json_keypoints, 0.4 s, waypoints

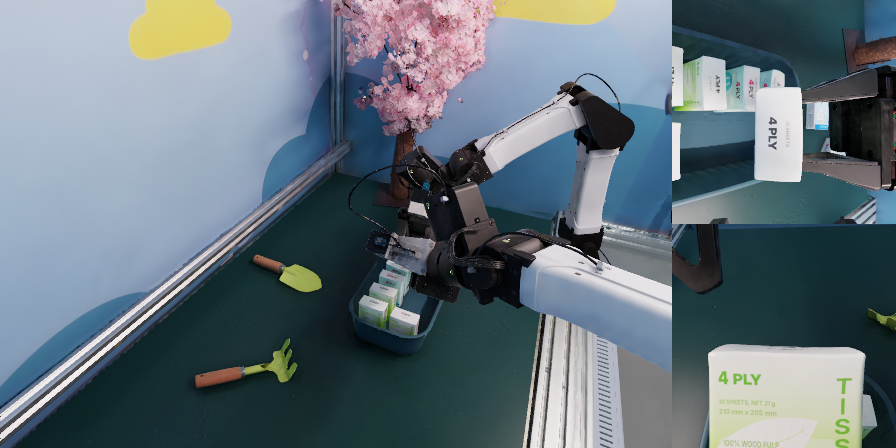R 312 -5 159, 0 91 -42, 100 -1 -2, 44. L 269 63 215, 45 -65 -61, 1 -68 74, 49. Camera 157 611 651, 38 -74 -56, -89 -46 0
{"right": {"points": [311.4, -114.4, 209.2, 279.4, -5.1, 159.5, 343.7, -5.8, 158.3]}, "left": {"points": [215.1, 141.9, 287.9, 269.6, 40.0, 240.5, 268.8, 86.8, 189.5]}}

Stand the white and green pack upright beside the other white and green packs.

{"right": {"points": [311.4, -114.3, 209.6, 280.6, -5.1, 159.6, 342.5, -5.7, 158.4]}, "left": {"points": [237.4, 140.2, 283.4, 291.1, 37.9, 236.0, 291.5, 85.4, 185.0]}}
